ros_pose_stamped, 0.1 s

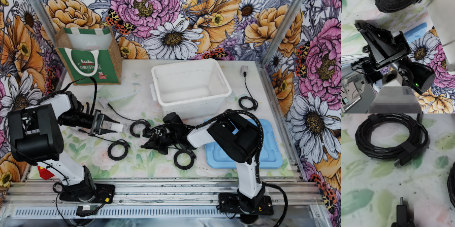R 210 101 13, -8 84 -54, 100 9 -1, 8. L 229 221 133, 8 -91 -41, 88 -14 46, 34. Camera -162 -7 844, 55 2 -83, 6 -100 2
right_pose: {position: {x: 0.2097, y: 0.1010, z: 0.0127}, orientation: {x: -0.594, y: -0.645, z: -0.320, w: 0.359}}
right_gripper: {position: 0.0080}
left_pose: {position: {x: 0.2290, y: 0.2209, z: 0.1331}, orientation: {x: 0.711, y: 0.447, z: -0.249, w: 0.481}}
left_gripper: {position: 0.0338}

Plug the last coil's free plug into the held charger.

right_pose: {position: {x: 0.2059, y: 0.0997, z: 0.0413}, orientation: {x: -0.629, y: -0.605, z: -0.269, w: 0.407}}
right_gripper: {position: 0.0000}
left_pose: {position: {x: 0.2220, y: 0.2144, z: 0.1279}, orientation: {x: 0.710, y: 0.450, z: -0.234, w: 0.489}}
left_gripper: {position: 0.0000}
